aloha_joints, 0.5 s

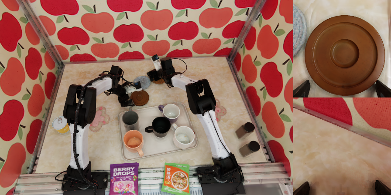R joints 20 152 116 3 -10 -6, 636 -47 13, 71 43 -55, 52 -86 0, 91. L joints -16 128 91 -38 28 61, 432 97 14, 9 -51 -86, -99 -17 0, 92. Camera -135 20 890, 54 -1 -84, -4 -100 -2
[-0.278, 2.234, 1.595, -0.668, 0.482, 1.061, 1.00, 0.342, 2.657, 2.017, 0.055, -0.167, -0.110, 0.99]

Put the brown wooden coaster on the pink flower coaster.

[-0.299, 2.254, 1.609, -0.668, 0.471, 1.018, 1.00, 0.344, 2.708, 2.031, 0.064, -0.155, -0.098, 1.00]
